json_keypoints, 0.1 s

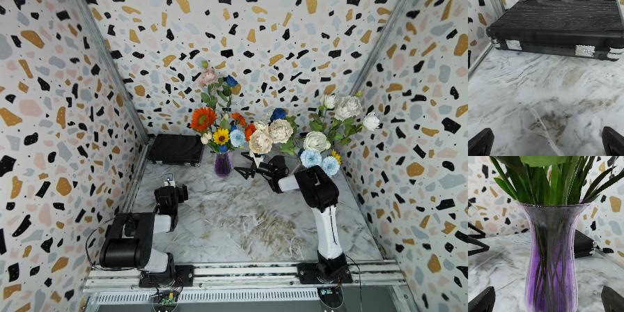R 454 10 147, 36 93 6, 93 -36 -1, 93. L 354 338 73, 88 21 -43, 19 -98 -9, 93. Camera -130 61 881, 64 -2 -76, -2 -100 1
{"right": {"points": [411.2, -101.5, 140.4, 401.8, 30.6, 147.4, 507.0, -10.0, 146.5]}, "left": {"points": [249.0, 312.8, 124.6, 365.0, 282.8, 67.8, 343.6, 393.3, 78.2]}}

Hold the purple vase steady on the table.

{"right": {"points": [423.0, -83.9, 133.3, 413.4, 47.4, 148.7, 518.4, 6.9, 147.8]}, "left": {"points": [249.0, 312.8, 124.7, 365.1, 282.8, 67.9, 343.7, 393.3, 78.3]}}
